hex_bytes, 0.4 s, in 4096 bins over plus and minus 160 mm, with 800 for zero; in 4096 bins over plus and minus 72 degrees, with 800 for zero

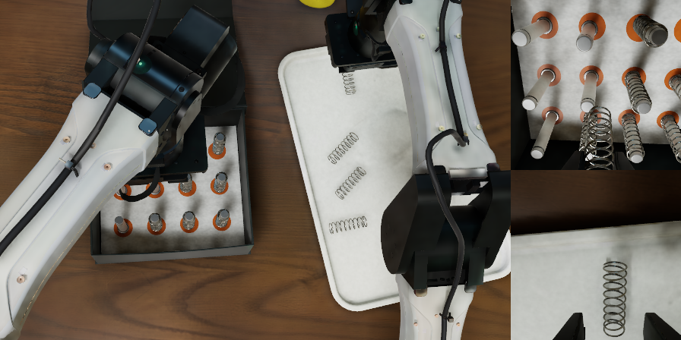R 219 815 365, 0 99 11, 99 -1 15, 29. L -33 730 186, 0 100 0, 100 0 9, 14. Camera 872, 10 96 24, 99 -11 0

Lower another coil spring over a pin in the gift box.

8068039717F97DF7FCABB8027D98118027FD800FFF
